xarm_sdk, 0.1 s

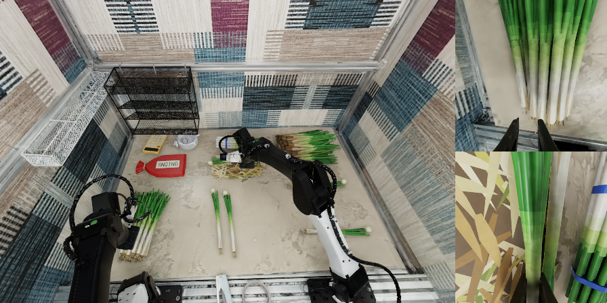R 521 -38 30, 45 7 -89, 89 -4 45, 13. L 162 394 109, 19 25 -95, -12 -95 -28, 21. Camera -45 51 798, 63 -1 -78, -4 -100 -1
right.set_servo_cartesian([521.2, -37.6, 29.6, 153.0, -4.8, 89.9])
right.set_gripper_position(116)
left.set_servo_cartesian([162.1, 393.8, 109.0, -163.7, -8.4, -9.9])
left.set_gripper_position(191)

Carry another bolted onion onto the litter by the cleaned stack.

right.set_servo_cartesian([521.6, -32.0, 29.0, 152.6, -6.1, 90.4])
right.set_gripper_position(90)
left.set_servo_cartesian([161.8, 393.7, 109.0, -163.7, -8.3, -9.9])
left.set_gripper_position(198)
